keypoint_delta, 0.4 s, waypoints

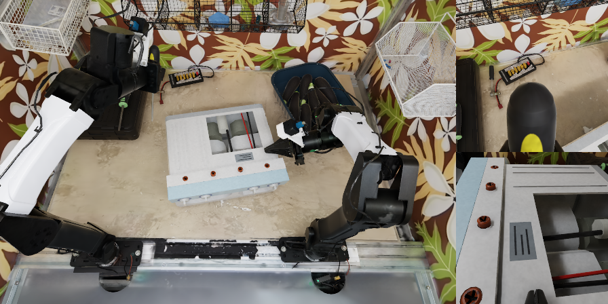R 126 653 361, -93 37 -4, -5 -3 100, 0. L -182 480 499, 20 55 81, 97 3 -25, 27. Camera 834, 1 88 48, 100 -1 0

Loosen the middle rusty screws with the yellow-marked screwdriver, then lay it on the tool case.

R501510497508514494507515494 L426580594379580427430573403
